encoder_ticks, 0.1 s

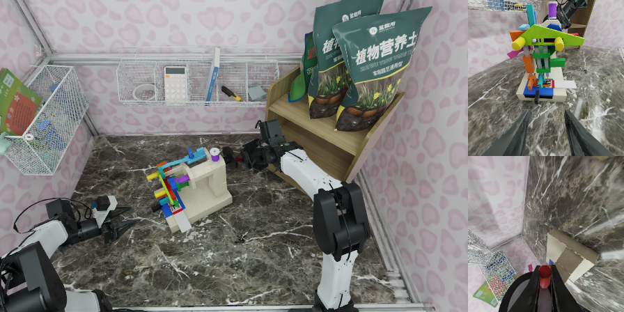R joints 18 109 89 -26 -24 81, 467 -77 163, 46 58 -67, -60 -35 -72, 16. L joints 29 80 37 -35 71 78, 272 270 130, 51 -80 -30, -84 -54 -1, 49. Camera -122 -55 879, 64 0 -77, -1 -100 -1
2254,3293,3060,1750,1774,2968,16,2376,2954,2473,1652,2861,2930,49

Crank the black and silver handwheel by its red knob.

2262,3315,3102,1790,1793,2980,9,2376,2954,2473,1652,2861,2930,50
